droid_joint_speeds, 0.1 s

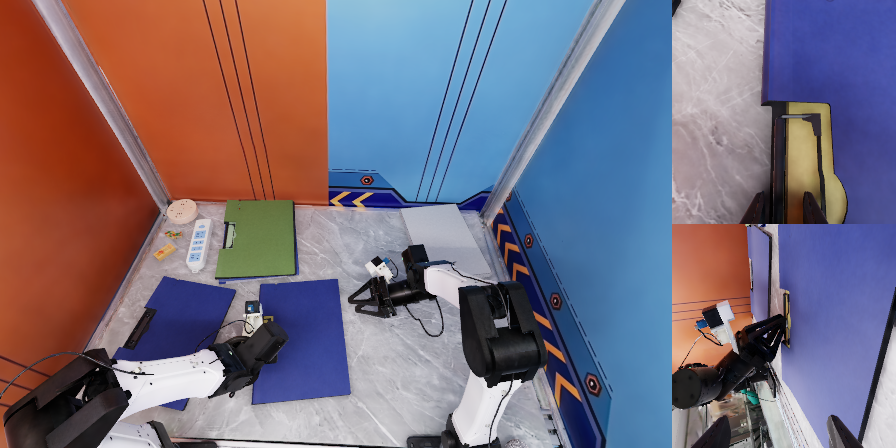R joints 7 108 61 -38 -70 7, 306 -109 104, -7 94 -35, 2 -35 -94, 55. L joints -48 88 32 -8 -31 -45, 257 140 19, 64 5 -76, 8 -100 0, 22. Camera -56 -40 835, 65 -2 -76, -2 -100 1

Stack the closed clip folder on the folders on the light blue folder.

[0.00, 0.00, 0.00, 0.00, 0.00, 0.00, 0.41, -0.01, 0.00, 0.00, -0.01, -0.01, -0.01, 1.00]
